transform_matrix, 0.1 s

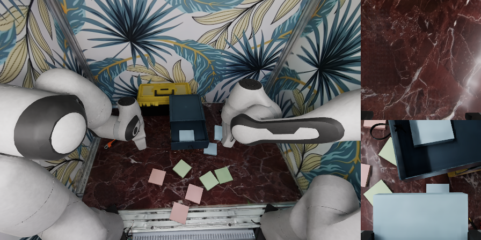R 348 -143 266, 2 8 -100, 99 -16 1, 72. L 409 271 125, 1 0 -100, -92 -38 0, 78. Camera -67 64 872, 63 -2 -78, -1 -100 1
right matrix: 0.156 0.988 0.023 0.348 0.984 -0.157 0.081 -0.143 0.084 0.010 -0.996 0.266; gripper: 0.072
left matrix: 0.380 -0.925 0.005 0.409 -0.925 -0.380 0.000 0.271 0.002 -0.005 -1.000 0.125; gripper: 0.078

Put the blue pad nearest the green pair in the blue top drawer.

right matrix: 0.485 0.874 0.022 0.358 0.873 -0.485 0.045 -0.097 0.051 -0.002 -0.999 0.283; gripper: 0.070
left matrix: 0.382 -0.924 0.003 0.409 -0.924 -0.382 0.000 0.271 0.001 -0.003 -1.000 0.125
